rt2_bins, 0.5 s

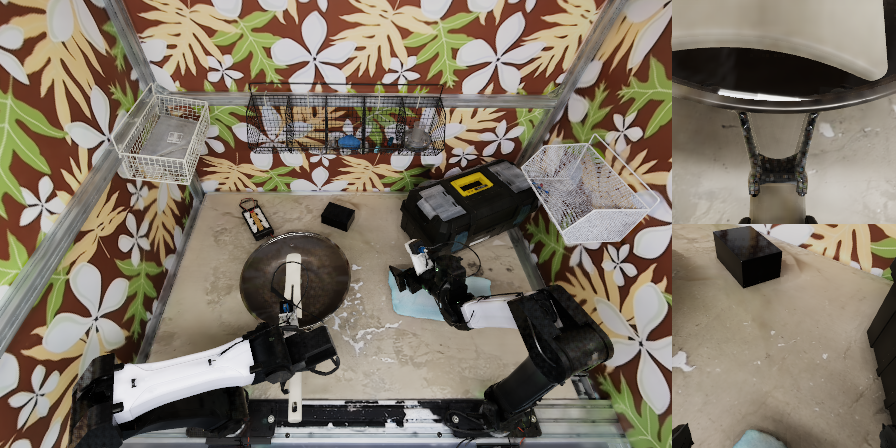R 385 -140 90, 81 42 -41, 49 -86 9, 95. L 125 159 107, 40 -1 -92, 11 -99 6, 26. Camera -116 69 887, 63 0 -78, 0 -100 0

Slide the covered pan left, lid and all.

0 193 185 123 124 147 174 0 144 171 128 128 128 175 255
